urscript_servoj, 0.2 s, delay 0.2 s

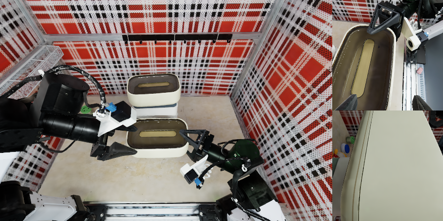R joints 21 32 38 -6 -39 -91, 186 -120 359, 51 86 1, -1 0 100, 70. L joints -50 83 123 -83 27 24, 137 27 445, 8 -79 -61, -100 -9 -2, 62. Camera -53 -65 795, 64 0 -77, -1 -100 -1
servoj([0.3644, 0.5659, 0.6571, -0.0991, -0.6854, -1.5817]) # right
rq_move(67) # right
servoj([-0.8654, 1.4431, 2.1474, -1.4497, 0.4640, 0.4126]) # left
rq_move(89) # left

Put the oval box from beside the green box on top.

servoj([0.3651, 0.5645, 0.6571, -0.0991, -0.6837, -1.5817]) # right
rq_move(80) # right
servoj([-0.7752, 1.2022, 1.9914, -1.3763, 0.3728, 0.2507]) # left
rq_move(87) # left
